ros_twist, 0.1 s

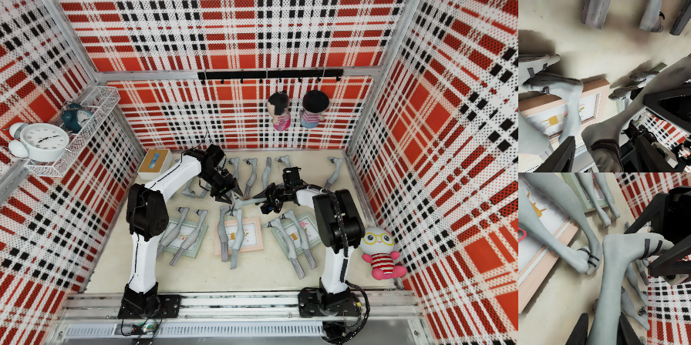R 368 -65 100, 10 89 -44, 55 31 77, 28. L 362 22 129, -21 -59 -78, 23 -81 54, 53. Camera -128 -83 876, 64 1 -77, -1 -100 -2

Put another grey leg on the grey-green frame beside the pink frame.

right_twist: {linear: {x: 0.000, y: 0.000, z: 0.000}, angular: {x: 0.00, y: 0.00, z: 0.00}}
right_gripper: {position: 0.007}
left_twist: {linear: {x: 0.090, y: 0.144, z: 0.101}, angular: {x: 0.16, y: -0.43, z: -0.03}}
left_gripper: {position: 0.036}
